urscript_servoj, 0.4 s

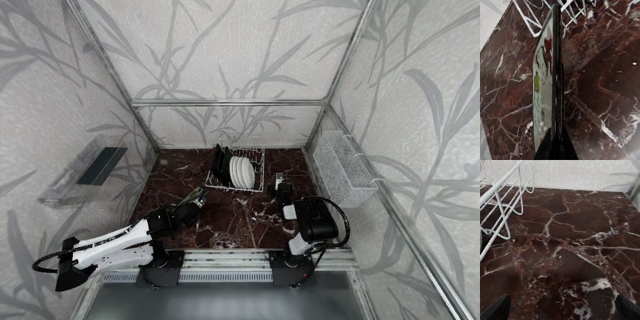R joints 6 91 20 45 10 -1, 376 -291 77, 90 -7 -44, -4 -100 8, 94. L joints -60 54 40 -47 -35 -2, 194 166 159, 70 -5 -72, -55 -68 -49, 7. Camera -127 -72 905, 64 1 -77, 0 -100 -1
servoj([0.1053, 1.5857, 0.3454, 0.7825, 0.1716, -0.0133]) # right
rq_move(0) # right
servoj([-1.0402, 0.9364, 0.6970, -0.8270, -0.6144, -0.0349]) # left
rq_move(236) # left

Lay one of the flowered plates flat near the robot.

servoj([-1.2787, 1.1453, 0.5273, -0.8288, -1.0801, -0.2192]) # left
rq_move(255) # left
